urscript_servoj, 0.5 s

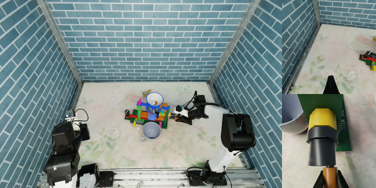R joints 0 102 60 -36 -44 -75, 336 -190 80, 15 70 -70, 98 -19 1, 21. L joints 11 29 55 -57 -1 -1, 186 343 296, 84 18 -51, 21 -98 0, 0. Camera -126 62 903, 64 -1 -77, -1 -100 1
servoj([-0.0078, 1.7729, 1.0414, -0.6352, -0.7701, -1.3083]) # right
rq_move(199) # right
servoj([0.1848, 0.5000, 0.9521, -0.9907, -0.0219, -0.0124]) # left
rq_move(255) # left

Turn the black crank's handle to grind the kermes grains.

servoj([-0.0074, 1.7675, 1.0292, -0.6557, -0.7616, -1.3099]) # right
rq_move(201) # right
